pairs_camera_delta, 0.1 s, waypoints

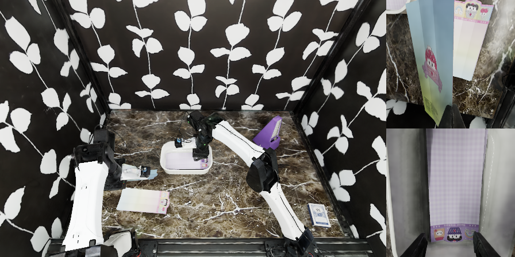R 13 120 923, -26 61 75, -5 -79 62, 54. L -254 190 716, 3 51 86, 8 86 -51, 2. Camera 878, 2 -64 -77

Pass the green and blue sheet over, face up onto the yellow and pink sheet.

R: position x=+4 y=-12 z=-19 rotation rx=+0.1 ry=-1.4 rz=+1.1 grip=-1 | L: position x=-1 y=-1 z=+0 rotation rx=+0.5 ry=-0.6 rz=-0.1 grip=-2
